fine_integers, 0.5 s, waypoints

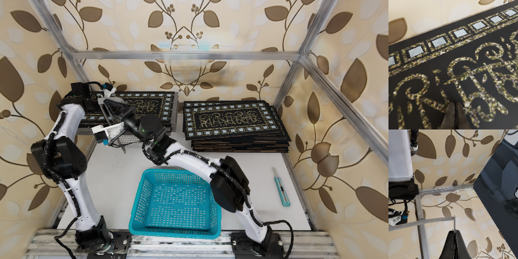R 349 234 444, 47 77 43, -24 -36 90, 1. L 574 359 222, 68 -38 -63, -49 -87 0, 0. Camera -56 -58 798, 64 1 -77, 1 -100 -1
34942,23369,44417,3790,14103,22256,109,57445,35867,22249,25672,-6677,12240,0

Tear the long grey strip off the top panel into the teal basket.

34956,20889,49315,3665,11953,22955,0,57353,36445,20918,25966,-6474,11932,0
